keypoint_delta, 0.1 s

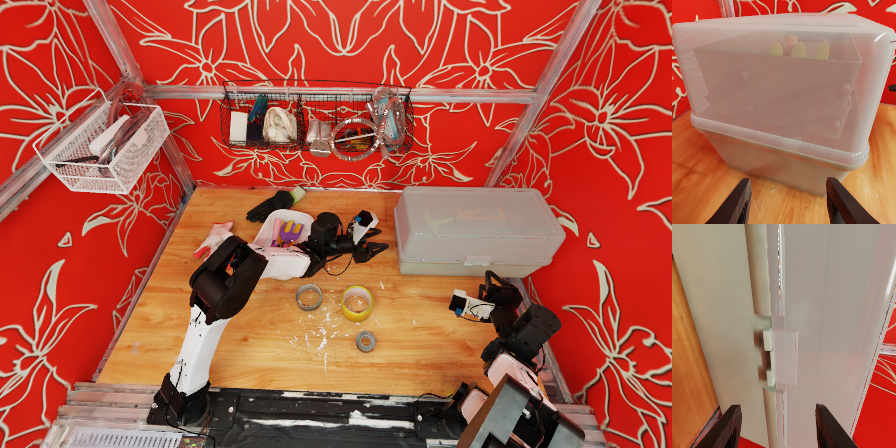R 384 665 370, 4 20 98, 2 -98 20, 49. L 125 665 509, 94 18 28, 28 0 -96, 50. Camera 794, 0 76 65, 100 1 0

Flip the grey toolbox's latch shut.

R501498500501504501501495502 L475512519494510529484511516
